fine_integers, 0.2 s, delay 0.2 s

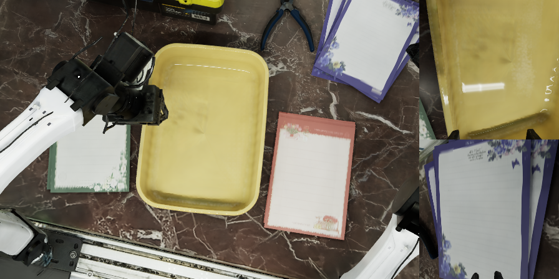R 546 -376 100, 47 40 -79, -22 -81 -54, 12. L 291 106 148, 11 -35 -93, 11 -93 36, 45. Camera 74 -53 1078, 20 4 -98, 21 -98 0
54609,-37579,9960,-25265,4714,-5576,1202,29145,10640,14790,27680,1769,1290,4489

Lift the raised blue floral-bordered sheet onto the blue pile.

57799,-41235,6796,-28353,5256,-6813,0,29142,10641,14800,27672,1764,1309,4614
